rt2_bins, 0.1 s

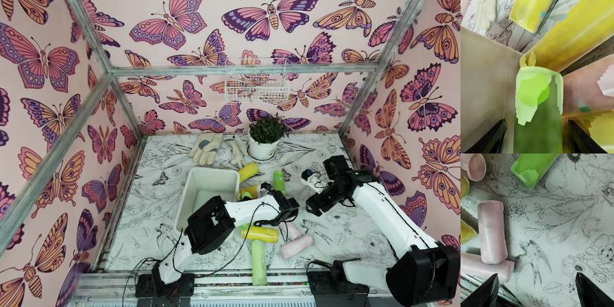R 241 -254 141, 19 15 -97, 59 -81 -1, 79. L 258 10 72, 52 45 -73, -17 -78 -60, 65. Camera -118 72 883, 63 0 -77, -1 -100 -1

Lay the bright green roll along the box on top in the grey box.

0 128 128 128 128 128 128 36 128 128 129 128 127 128 82
